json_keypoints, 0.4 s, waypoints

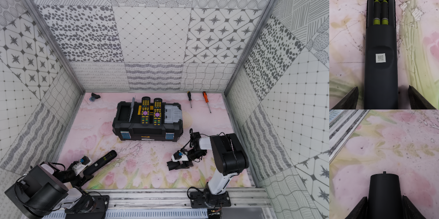R 184 -143 15, -20 77 -60, 97 25 0, 49. L 151 344 16, 37 -47 -80, -77 -64 2, 69. Camera -86 -51 896, 60 -4 -80, -3 -100 2
{"right": {"points": [208.5, -235.6, 87.4, 150.5, -151.5, 15.5, 217.7, -134.0, 15.3]}, "left": {"points": [107.0, 400.6, 112.4, 116.8, 316.0, 16.8, 185.4, 372.9, 15.1]}}

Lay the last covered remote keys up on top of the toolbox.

{"right": {"points": [209.8, -235.2, 87.1, 160.6, -149.4, 14.7, 209.2, -136.3, 14.7]}, "left": {"points": [108.4, 401.7, 112.2, 134.0, 331.4, 15.1, 172.3, 363.4, 14.9]}}
